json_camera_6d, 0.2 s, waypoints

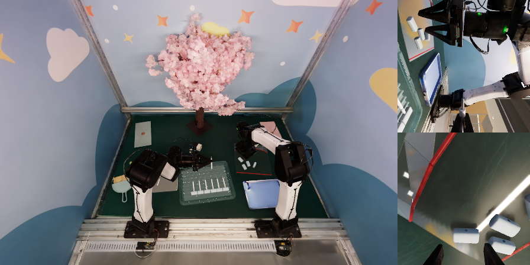R 262 141 967, 1 61 79, 58 64 -50, 45. L 56 151 842, 100 0 1, 1 -65 -76, 4. Camera 883, 0 -63 -77
{"right": {"position": [0.262, 0.141, 0.967], "rotation": [0.815, -0.465, 0.346, 0.580, 0.642, -0.501], "gripper": 0.045}, "left": {"position": [0.056, 0.151, 0.842], "rotation": [-0.006, -0.761, 0.649, 0.008, -0.649, -0.761], "gripper": 0.004}}

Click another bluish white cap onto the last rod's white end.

{"right": {"position": [0.258, 0.153, 0.972], "rotation": [0.815, -0.445, 0.372, 0.580, 0.623, -0.525], "gripper": 0.046}, "left": {"position": [0.056, 0.151, 0.842], "rotation": [-0.006, -0.761, 0.648, 0.008, -0.648, -0.761], "gripper": 0.001}}
